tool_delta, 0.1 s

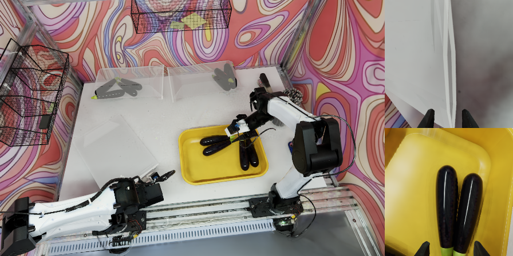R 146 765 405, -64 75 -14, -42 -19 89, 43. L -262 803 201, -32 82 47, 49 57 -66, 24. Camera 865, -2 86 50, 100 3 0

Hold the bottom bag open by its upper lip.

R500500500500500500501 L512507534500505501501
